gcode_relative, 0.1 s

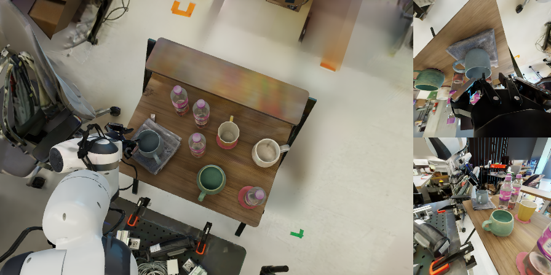R 545 262 140, 52 -22 -82, 50 86 9, 44. Camera 391 -90 1264, 22 10 -97, 40 -91 0

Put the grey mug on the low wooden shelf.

G91 G1 X5.5 Y-2.3 Z-8.7 A0.0 B0.0 C0.0 S43.5
